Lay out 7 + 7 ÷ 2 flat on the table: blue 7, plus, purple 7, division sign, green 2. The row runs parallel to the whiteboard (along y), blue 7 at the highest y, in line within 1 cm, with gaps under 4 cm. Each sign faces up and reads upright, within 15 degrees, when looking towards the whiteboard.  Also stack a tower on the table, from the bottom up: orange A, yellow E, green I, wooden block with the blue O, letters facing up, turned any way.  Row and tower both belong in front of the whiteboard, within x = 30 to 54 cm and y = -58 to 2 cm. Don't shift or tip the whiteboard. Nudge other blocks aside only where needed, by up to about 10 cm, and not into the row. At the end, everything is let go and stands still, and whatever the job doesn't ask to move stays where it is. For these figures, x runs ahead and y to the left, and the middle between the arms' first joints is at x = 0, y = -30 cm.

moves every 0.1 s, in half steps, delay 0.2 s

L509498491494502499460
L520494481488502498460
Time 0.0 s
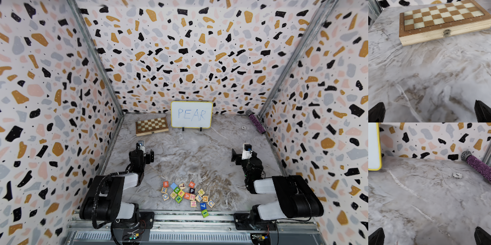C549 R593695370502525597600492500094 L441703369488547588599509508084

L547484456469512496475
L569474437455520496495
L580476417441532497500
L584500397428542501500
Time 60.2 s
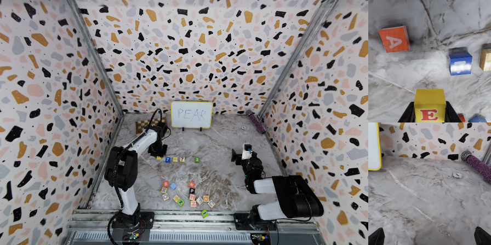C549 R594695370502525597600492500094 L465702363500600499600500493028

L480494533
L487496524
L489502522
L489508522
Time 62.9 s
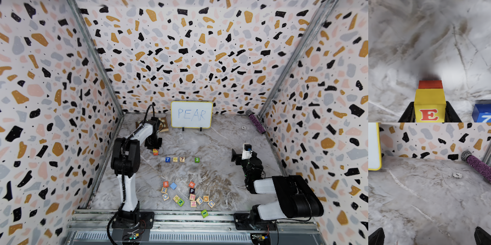C549 R594695370502525597600492500094 L459710375501600501600499500028

L498512486
L498510488
L499506492
hold
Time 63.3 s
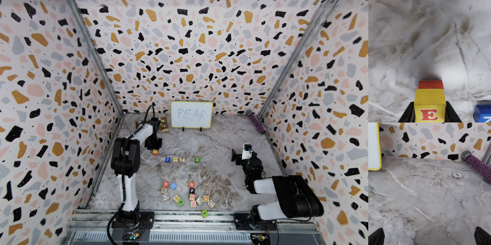C549 R594695370502525597600492500094 L458711374501600500600499500028

hold
hold
L500498500498500500514
L500498500498500500509
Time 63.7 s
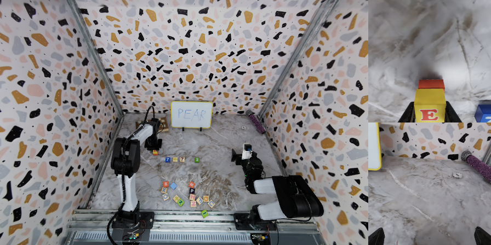C549 R594695370502525597600492500094 L458711373500600499600500500028

L500464500500500500506
L500430502
L501410504
L501402504
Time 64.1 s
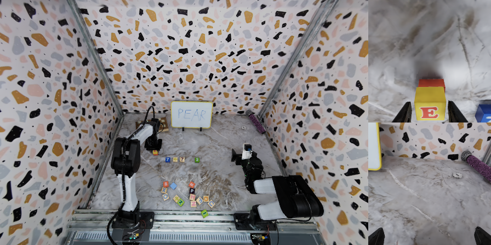C549 R594695370502525597600492500094 L458710373500600498600500500037

L508426481500496500500
L513444460500490500500
L534462421500478500513
L553470390502464500513
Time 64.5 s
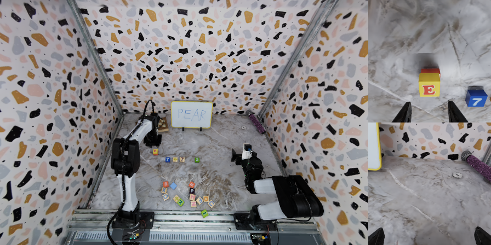C549 R594695370502525597600492500094 L458701374500600499600500501037

L570476372504456499507
L575478376508448499500
L574486382510440497500
L572492382510436497500
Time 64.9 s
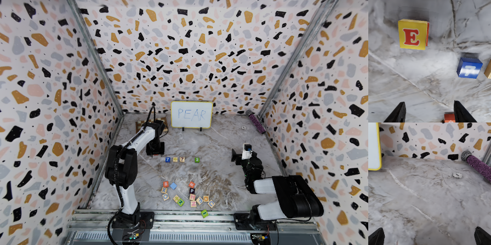C549 R594695370502525597600492500094 L468700353499600495599502514049

L573500380510434497500
L575504379510432497500
L575510377507432495500
L573514378507430495500
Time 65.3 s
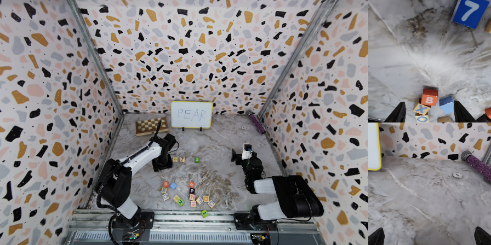C549 R594695370502525597600492500094 L479701331498600497593503537049

L566516387505430495500
L561514395505432493500
L547508423505442493500
L534504447503452494500
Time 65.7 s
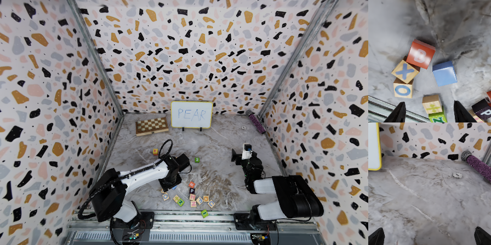C549 R594695370502525597600492500094 L490705311497600498582503557049

L519508471503464494500
L510516485501476496500
L504520487499484496500
L505520489499492496500
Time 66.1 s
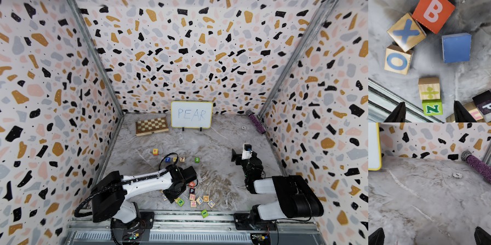C549 R594695370502525597600492500094 L494708305499600500571501571049

L505514491
L503508492
L503500492
L501498492
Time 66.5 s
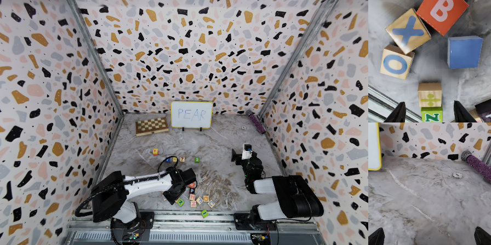C549 R594695370502525597600492500094 L495711305500600501569499573049

L499498490
L499498490
L499500490
L497500492
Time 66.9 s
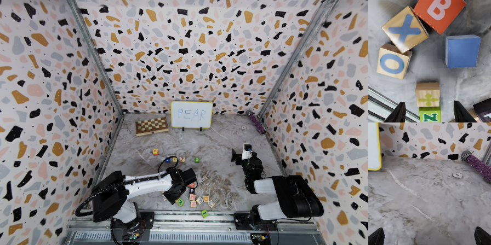C549 R594695370502525597600492500094 L495711305501600500569499573049

L495498495
L496498497
L498498498
hold
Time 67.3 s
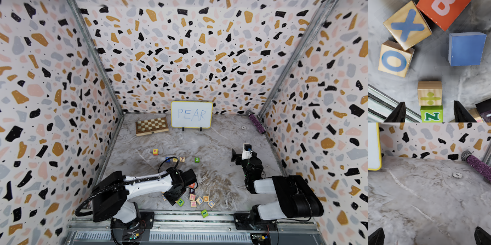C549 R594695370502525597600492500094 L495711304500600499568500573049

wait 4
L505506495
L509512491
L509526493
L508536499
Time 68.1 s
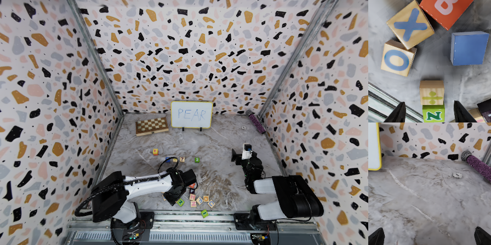C549 R594695370502525597600492500094 L495711303500600499569501573049

L511538505
L513534506
L515522508
L513514506
